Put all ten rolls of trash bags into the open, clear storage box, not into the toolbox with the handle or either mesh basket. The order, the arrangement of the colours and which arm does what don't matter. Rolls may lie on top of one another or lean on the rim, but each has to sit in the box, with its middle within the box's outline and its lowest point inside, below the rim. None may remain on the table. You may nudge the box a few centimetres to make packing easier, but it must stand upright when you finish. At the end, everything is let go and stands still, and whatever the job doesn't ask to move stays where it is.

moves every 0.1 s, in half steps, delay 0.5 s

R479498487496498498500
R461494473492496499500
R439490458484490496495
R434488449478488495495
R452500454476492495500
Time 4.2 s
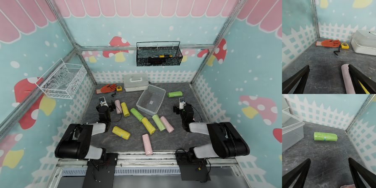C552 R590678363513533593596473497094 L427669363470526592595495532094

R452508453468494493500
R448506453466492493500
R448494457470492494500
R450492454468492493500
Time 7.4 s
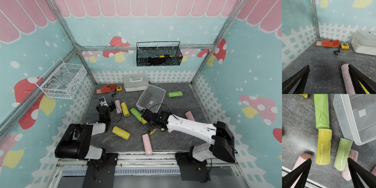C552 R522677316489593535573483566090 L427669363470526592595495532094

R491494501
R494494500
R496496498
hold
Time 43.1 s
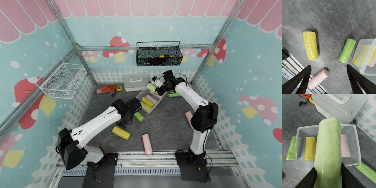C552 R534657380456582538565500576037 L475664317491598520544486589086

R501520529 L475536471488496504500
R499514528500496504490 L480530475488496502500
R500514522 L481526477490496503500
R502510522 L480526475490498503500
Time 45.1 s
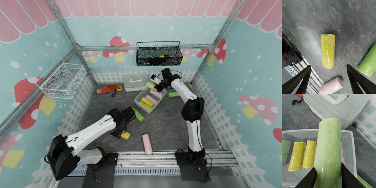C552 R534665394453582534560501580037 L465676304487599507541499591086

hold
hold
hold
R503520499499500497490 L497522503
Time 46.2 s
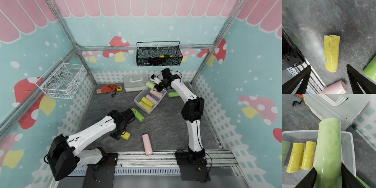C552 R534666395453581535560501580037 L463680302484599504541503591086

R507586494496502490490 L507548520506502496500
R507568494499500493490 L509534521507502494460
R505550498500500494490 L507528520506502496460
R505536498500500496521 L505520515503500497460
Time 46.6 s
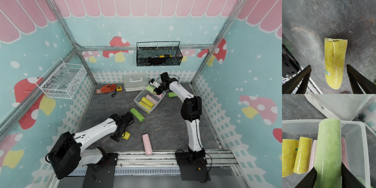C552 R535678394456585531560502580037 L461691302484599504541503591086

R503530497500500496521 L504516512503500499476
R504526491498500495515 L506508511503500499483
R503524486496500494500 L506502511503500499483
R506500485494502493500 L508480512503500499483
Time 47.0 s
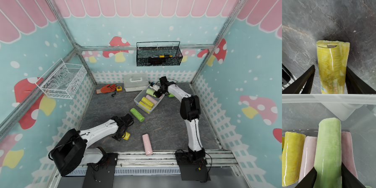C552 R536689394458586529561503580037 L461697303485599505541501591058

R509474482494502493500 L510460513
R516438481499498493500 L528430533
R521404480500496494500 L544406552505502498490
R535384478506486491500 L559402574510506497490
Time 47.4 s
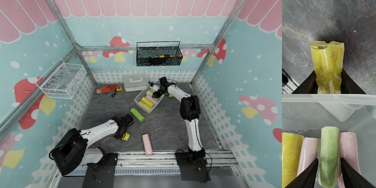C552 R536690395458585531560501580056 L461698303486599505541501591043

R552366478513478490500 L561416579511508500490
R568380476515476491512 L553440571509508504490
R571402473513474490512 L546452568509510504490
R569424470510472491506 L541458569511510505490
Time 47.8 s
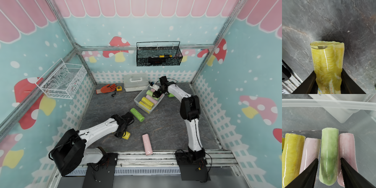C552 R536687395458585530560501580056 L463692306486599506541500591043

R565446473508472490511 L542458571514510503490
R568454471509470493511 L547458575514510503490
R571456475511470494506 L548460578516510502490
R574458478514470493507 L548460578516510502490
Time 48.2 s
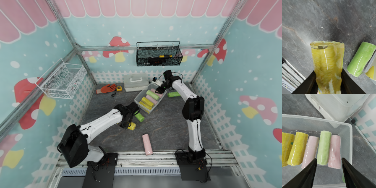C552 R543671397458584534553492585065 L474679318491599513543492590043

R573460480514470493507 L548462578516510502490
R568466480514470493500 L550460579516510502490
R567474480513470495500 L552462579516510502490
R565488479511470494500 L550464579516510502490
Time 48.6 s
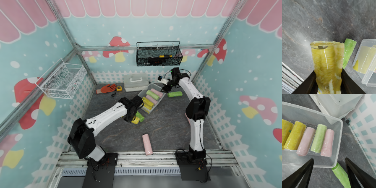C552 R555666397457584534542486590078 L481672328492598518546488588043

R566498481509470495500 L550466579516510502490
R565506483509468495500 L552470579516510504490
R564518487507468494500 L553474582516510504490
R561536484502468494500 L553478582516510502490
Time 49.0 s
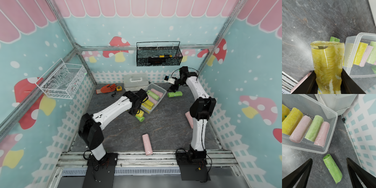C552 R569663399456582536531476592085 L490666340495597524549481585043

R557550482500470496500 L551490581516510502490
R549552481499472497500 L548500578516510504490
R540548482496476498500 L546506573516508504490
R526536483496480500500 L534508559513506505490
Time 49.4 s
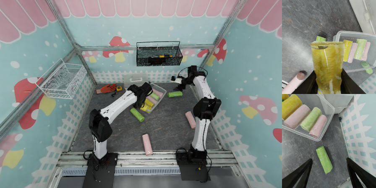C552 R582660400454580540519465592085 L498660351498595530551475582043

R508538481493486501500 L525514549511504505490
R495540476488490504500 L520518541509504504490
R488544478485492505500 L517520537509504504490
R489542480485494505500 L517520537509502504490
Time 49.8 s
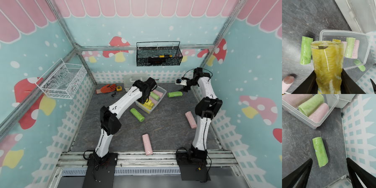C552 R593666402453579539506459591085 L507658362500594535555470578043

R490546481485496505500 L517516537510502502490
R490542481485498505500 L517514537511502500490
R490536481488498504500 L514514534510502502490
R490538481487498505500 L518512535511502500490
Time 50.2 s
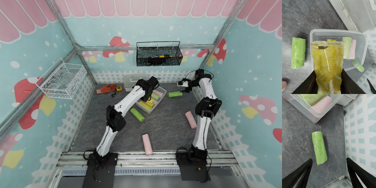C552 R597669403452579538500457590085 L511660367500593537556469577043

R490538481485498505500 L520514536513502501490
R490528481488498504500 L515510532511500500490
R490526481488500504500 L512506529511500500490
R490522481488500504500 L510502528511500500490
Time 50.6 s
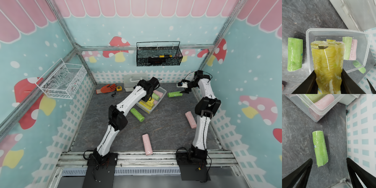C552 R597673403451580536498458591085 L512663368500593537557470576043

R491520479487500505500 L511502526511500500490
R491516479487500505500 L510502528511500500490
R489516478488500504500 L508502527511500500490
R490516481488500504500 L508502523509500499490
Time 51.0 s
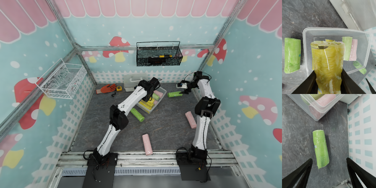C552 R597675403451580536498458591085 L513665370500593537558470576043

R492514482490500504500 L505500515506500500490
R496504490493500501500 L503498510
R497504492 L502498505
R497502497
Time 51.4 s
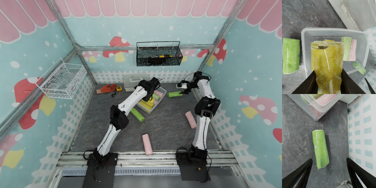C552 R597676403451580535498458591085 L514665371500592538558469576043

hold
hold
hold
R501498503
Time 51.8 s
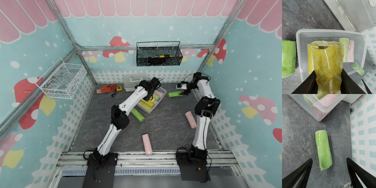C552 R596678401450580532498462592085 L514665373500591541558467575043

R501496503
R501496503
R501496503
R501496503
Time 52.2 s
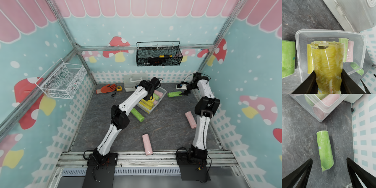C552 R596678401450581531498463593085 L514665373500591541558466574043

R501496503
R501496503
R501496503
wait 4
R500518504
R498534510
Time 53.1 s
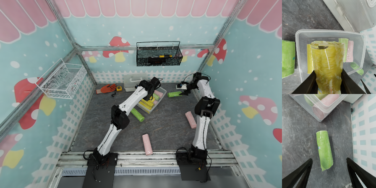C552 R596678401450581531498463593085 L514665373500591541558466574043

R492562514496498500500
R484588517488496502500
R482582512487496501500
R472580510489496500500
R468570504491498501500
R472554506 L502518501498502499490
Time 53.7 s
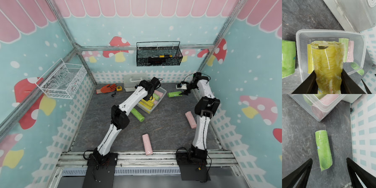C552 R597678402450580532498462592085 L514665373500591541558467575043

R478554506494500500500 L504536502494502498490
R487544501492500499500 L506564502487504499490
R493534501492500499500 L508576501481506499490
R492524499494500500460 L509576504484506498490
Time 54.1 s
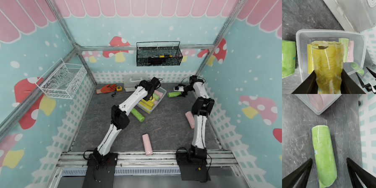C552 R595691405449581528497466594085 L514665373500591541558467575043

R490530494492500499460 L506578502487504499490
R488530487492500499460 L501558503492502499490
R488530487492498499477 L502540501494502500490
R491522485492498499483 L504522506497502497518
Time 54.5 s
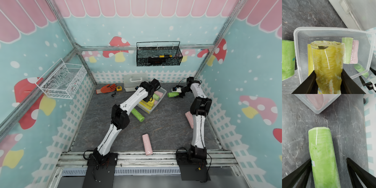C552 R592696406449581527497467594085 L515671373499593538559470575043

R493514484492498499483 L501522503496502498518
R498496484498498499483 L501514503497502497513
R503476486504498500490 L500508500
R513438488511500500490 L499486497499500497500
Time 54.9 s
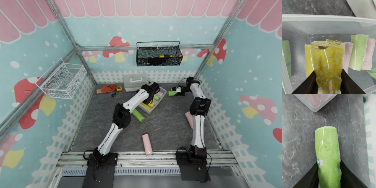C552 R592697407449582528498467594041 L515682372497595531560476576043

R523400492518504499490 L498464495502500496500
R525362502522512500490 L495436485
R529330508524520503490 L490414477
R520360508520518504490 L490426477
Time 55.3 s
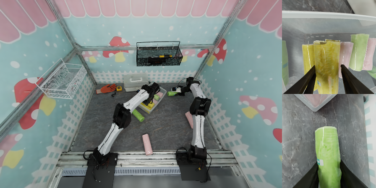C552 R592697407449581528498466594041 L516683373498595532561476576059

R498366504513522505490 L479426461500502500500
R478366500507524509490 L471428445498504506500
R454374496502528512490 L464422436500506506500
R435376495503528510490 L465420436502506505500
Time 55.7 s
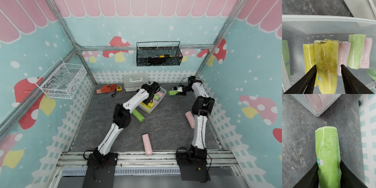C552 R593689405450581532501464593041 L516679373499595532560475576059

R421390492503524510490 L465434438504506506500
R413416491500524511490 L463450442504506506510
R417442492498526510490 L461462443503506508510
R422458494496528509490 L464464446504506506505
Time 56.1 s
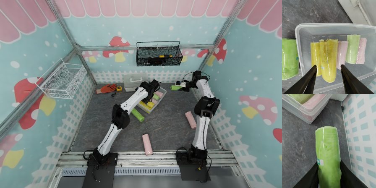C552 R595673407452578541513460591041 L513671369498595532561476576059

R420458500497530507490 L465464449507506505506
R418454501499530508490 L464470446507506505506
R419452502500530506490 L462474446507506505500
R418456499500530506490 L465486449507506505505
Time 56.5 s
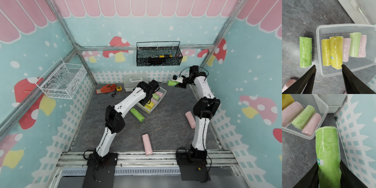C552 R582661405453577544524463590041 L508664359496595531564479574065

R420458500498530506490 L465498453507506505505
R422458501498530506490 L467508459507506505500
R423464503498530506490 L472524469507506505500
R428480503497530503490 L480530481507506505500
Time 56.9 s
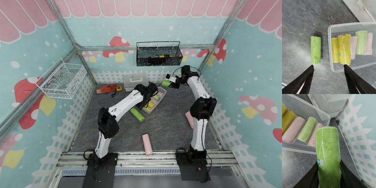C552 R567661403455579543536472589040 L503662350493595530567482572073

R438506503493526501490 L485530490507504503500
R454524503491524501490 L489522495508504501500
R474532507492518499490 L490516498509504499500
R488528508494516498490 L492512499507502499500
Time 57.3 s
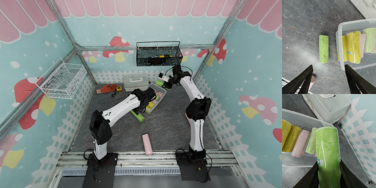C552 R553658402459580543546477586040 L498664343490595530570485570077

R494524510496512498490 L494508500507502499500
R492518510499508497490 L493508501507502499500
R488514508 L492508499
R486510507501504498490 L490508498
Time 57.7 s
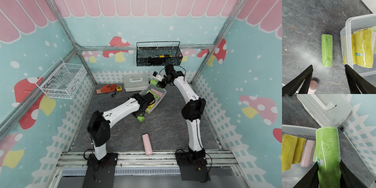C552 R541659401462581544555482582040 L497671341488595530571487569077

R486510507 L490506498
R488514508501502498490 L490506498
R489512506 L490504498
R491508507 L488500497
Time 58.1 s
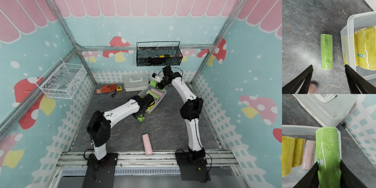C552 R541664401465584542559485579040 L497675341489594531572486568077

R493502508 L489498495
R494498509 L487496495
R494498509 L487494495
R494498509 L487494495
